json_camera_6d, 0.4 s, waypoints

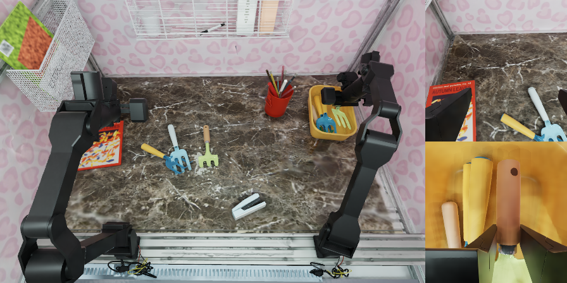R 491 -147 953, -4 24 97, 100 4 3, 18. L -264 -103 702, 1 -31 95, 100 0 -1, 85. Camera 813, -2 -52 -86
{"right": {"position": [0.491, -0.147, 0.953], "rotation": [0.027, -0.971, 0.236, 0.999, 0.037, 0.034], "gripper": 0.018}, "left": {"position": [-0.264, -0.103, 0.702], "rotation": [0.001, -0.951, -0.309, 1.000, 0.005, -0.013], "gripper": 0.085}}

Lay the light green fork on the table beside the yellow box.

{"right": {"position": [0.486, -0.160, 0.909], "rotation": [0.028, -0.973, 0.231, 0.999, 0.036, 0.031], "gripper": 0.000}, "left": {"position": [-0.264, -0.103, 0.702], "rotation": [0.001, -0.951, -0.310, 1.000, 0.006, -0.013], "gripper": 0.085}}
